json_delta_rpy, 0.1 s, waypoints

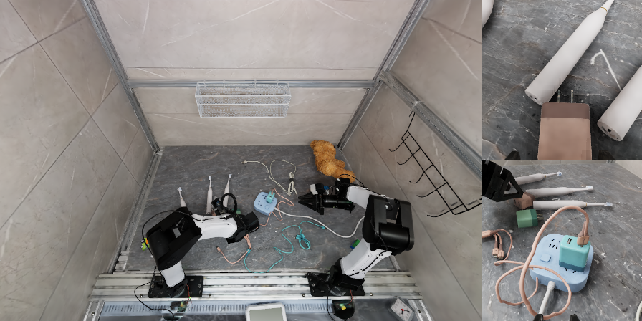R 303 -210 124, 20 94 -27, 98 -21 0, 17. L 260 156 52, 65 45 -61, 58 -81 2, 50. Camera -121 67 886, 65 -1 -76, -1 -100 1

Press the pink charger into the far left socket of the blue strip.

{"right": {"rotation": {"roll": 0.1, "pitch": 0.3, "yaw": 0.0}}, "left": {"position": {"x": 12.0, "y": 1.9, "z": -18.0}, "rotation": {"roll": 0.6, "pitch": 0.7, "yaw": -0.4}, "grip": 0.52}}
